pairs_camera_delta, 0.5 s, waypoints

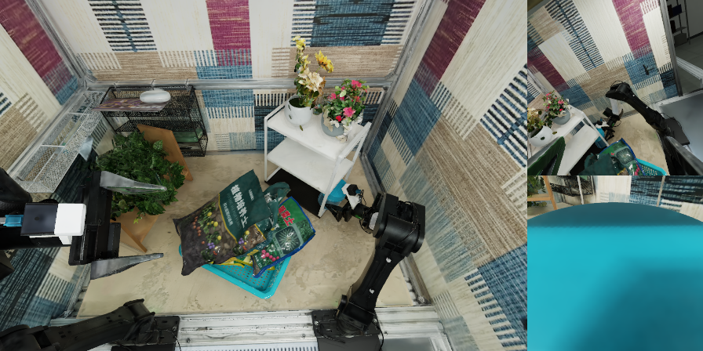R 284 95 977, -71 -37 60, 68 -58 45, 83. L -156 66 347, 100 -3 8, 5 97 -23, 91. Camera 893, -1 -62 -78

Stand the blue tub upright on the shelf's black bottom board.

R: position x=-5 y=-2 z=+17 rotation rx=+0.0 ry=+0.9 rz=+1.0 grip=-5 | L: position x=+0 y=+0 z=+0 rotation rx=+0.0 ry=+0.0 rz=+0.0 grip=+1
